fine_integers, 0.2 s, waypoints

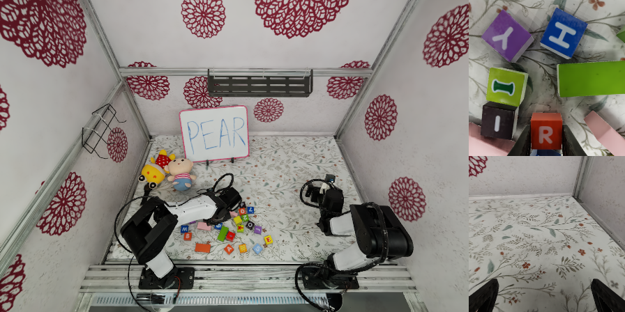R 360 -350 80, 92 -21 -32, -21 -98 4, 93. L 234 130 20, 28 10 -96, 32 -95 -1, 28. Camera -125 51 884, 64 0 -77, 0 -100 0
35990,-35002,8025,24276,-2280,17293,9300,23368,12973,2032,-30108,-4879,-4508,2818

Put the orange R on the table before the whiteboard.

35992,-35003,8029,24274,-2281,17294,9300,23474,12996,4736,-30696,-5133,-5490,2146
